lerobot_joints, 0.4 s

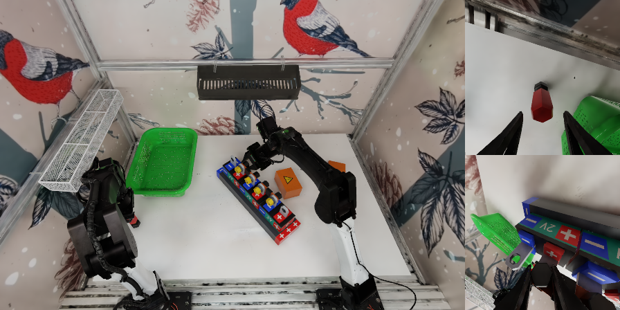R joints 28 134 130 -60 -26 79, 458 8 142, 15 56 -81, -69 -53 -50, 26. L joints 25 96 72 -62 -5 -80, 277 452 96, 0 12 -99, 96 26 4, 56. Camera -111 72 887, 64 -1 -77, -2 -100 0
{"right_j1.pos": 27.7, "right_j2.pos": 133.7, "right_j3.pos": 130.1, "right_j4.pos": -59.9, "right_j5.pos": -26.0, "right_j6.pos": 78.9, "right_grip.pos": 29, "left_j1.pos": 25.1, "left_j2.pos": 95.8, "left_j3.pos": 72.5, "left_j4.pos": -62.4, "left_j5.pos": -5.1, "left_j6.pos": -79.9, "left_grip.pos": 62}

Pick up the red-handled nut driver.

{"right_j1.pos": 27.7, "right_j2.pos": 134.0, "right_j3.pos": 130.4, "right_j4.pos": -60.1, "right_j5.pos": -26.5, "right_j6.pos": 78.5, "right_grip.pos": 0, "left_j1.pos": 26.9, "left_j2.pos": 99.3, "left_j3.pos": 69.1, "left_j4.pos": -57.8, "left_j5.pos": -1.3, "left_j6.pos": -79.1, "left_grip.pos": 62}
